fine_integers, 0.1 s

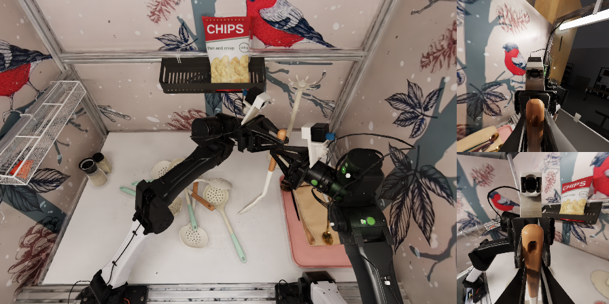R 248 -174 437, 67 74 -4, 72 -66 -22, 20. L 253 -178 466, -59 -77 23, -75 63 21, 21. Camera -113 -56 874, 64 0 -77, -1 -100 0
24811,-17423,43675,-17791,-5642,-15544,1953,25277,-17819,46624,7347,-11423,5906,2098

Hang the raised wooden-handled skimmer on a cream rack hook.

24849,-17451,43823,-17805,-5552,-15540,0,25262,-17835,46673,7376,-11486,5926,4620
